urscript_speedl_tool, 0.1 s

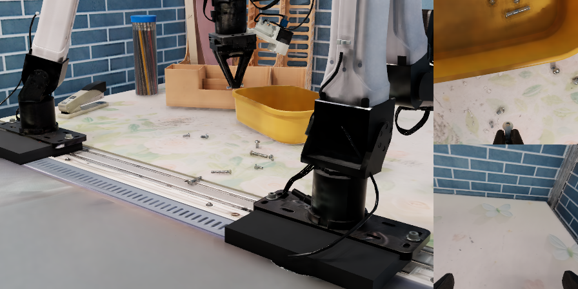R 392 174 849, 70 19 69, 71 -15 -68, 94. L 33 184 997, 7 100 1, 24 -1 -97, 3. Camera 296, 0 30 96, 100 0 0

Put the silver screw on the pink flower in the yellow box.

speedl(in_tool([0.000, 0.000, 0.000, 0.00, 0.00, 0.00]), a=5) # right
rq_move(0) # right
speedl(in_tool([0.140, -0.037, 0.009, -0.01, 0.16, 0.02]), a=5) # left
rq_move(255) # left
